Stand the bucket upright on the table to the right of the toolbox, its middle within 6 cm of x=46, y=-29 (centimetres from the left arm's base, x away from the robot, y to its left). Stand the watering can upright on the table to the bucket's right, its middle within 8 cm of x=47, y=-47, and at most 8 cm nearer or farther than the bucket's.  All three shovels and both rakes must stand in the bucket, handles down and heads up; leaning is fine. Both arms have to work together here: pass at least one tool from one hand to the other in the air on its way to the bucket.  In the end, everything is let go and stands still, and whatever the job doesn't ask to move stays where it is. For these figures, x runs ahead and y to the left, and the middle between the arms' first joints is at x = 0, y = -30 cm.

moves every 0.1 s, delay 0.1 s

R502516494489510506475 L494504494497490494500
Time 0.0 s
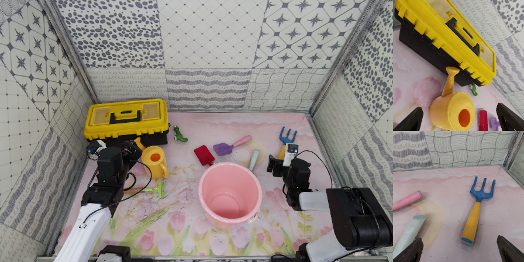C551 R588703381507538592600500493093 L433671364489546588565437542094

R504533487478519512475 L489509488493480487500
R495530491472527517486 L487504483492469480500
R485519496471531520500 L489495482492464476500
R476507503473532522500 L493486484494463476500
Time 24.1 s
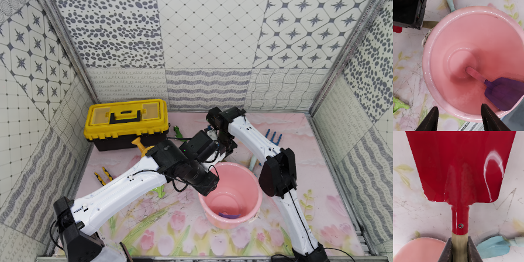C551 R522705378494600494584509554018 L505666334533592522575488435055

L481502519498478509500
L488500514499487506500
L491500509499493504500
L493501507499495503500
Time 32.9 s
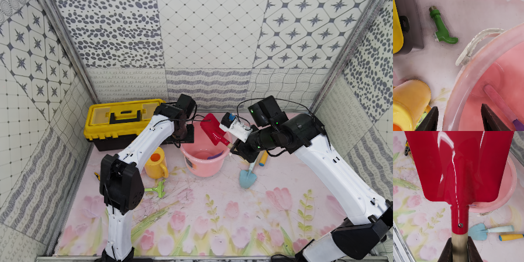C551 R527651354452582531553499584018 L483685387505595532600494501056

R496495503501497503490 L498462471495504496500
R497496503501497503490 L506442470499508489500
R497498503500498502490 L513422464504514477500
R497498503500498502490 L518408458508520466500
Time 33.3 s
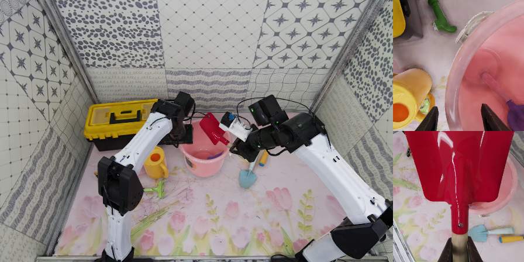C551 R526651354451582531552499585018 L484676380513595527599487497056

R497498502 L517402448509524460500
R498498501 L513405444509525458500
R499498500 L510413447508524461500
R499498501 L512419452508524463500
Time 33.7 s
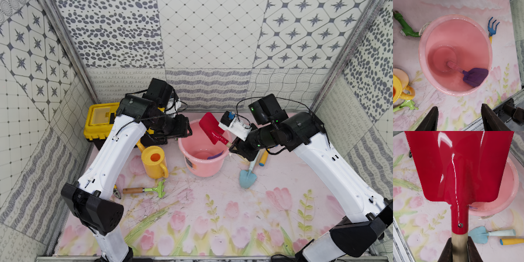C551 R526650355450581530551500586018 L486646366554579531584452476056

L519424475512521468500
L523423495517518472500
L526451504515512483500
L526484509509507492500
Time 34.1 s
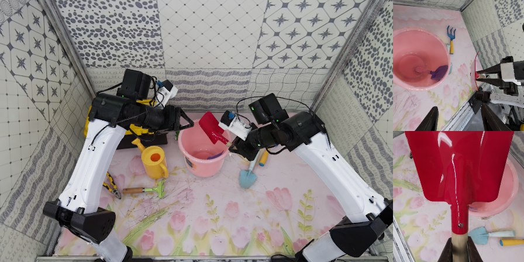C551 R525650355449581530551500586018 L491625361577557529564435458056

L519505508503504498500
L513506506
L506499507503500499500
L503496505504500499500
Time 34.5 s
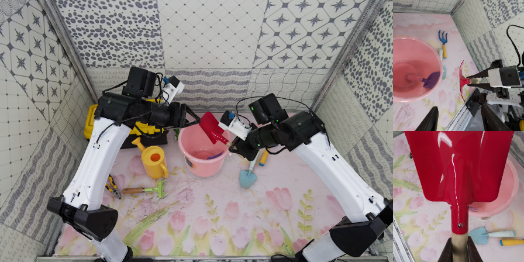C551 R525650355449581530551500586018 L495628362578557527562434457056

L502495504504500499500
L502495503504500499500
L502496502503500499500
L502497501
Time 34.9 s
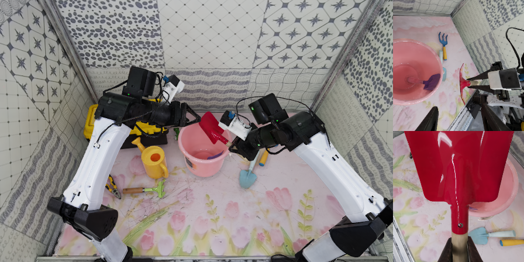C551 R525650355449581530551500586018 L495627363578556528562435456056

L500497500
L500497499
L499498499
L499498498
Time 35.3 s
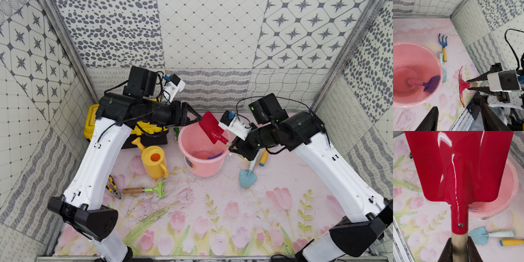C551 R525650355449581530551500586018 L496627364578555529562435455056

L499499498
L499498498
L499498498
L499497498
L499498498
L499498499
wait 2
